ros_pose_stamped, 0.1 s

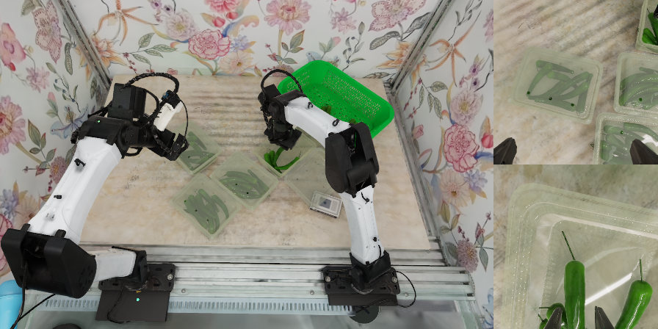R 422 -108 53, 17 -12 -98, -56 -83 0, 26. L 318 211 230, 51 -33 -80, -55 -84 -1, 90. Camera -148 13 885, 51 0 -86, 1 -100 1
right_pose: {position: {x: 0.4224, y: -0.1082, z: 0.0527}, orientation: {x: 0.951, y: -0.293, z: 0.099, w: 0.031}}
right_gripper: {position: 0.0265}
left_pose: {position: {x: 0.3175, y: 0.2112, z: 0.2297}, orientation: {x: 0.908, y: -0.271, z: 0.307, w: 0.088}}
left_gripper: {position: 0.0895}

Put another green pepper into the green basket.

right_pose: {position: {x: 0.4254, y: -0.1084, z: 0.0277}, orientation: {x: 0.948, y: -0.302, z: 0.094, w: 0.033}}
right_gripper: {position: 0.0277}
left_gripper: {position: 0.0899}
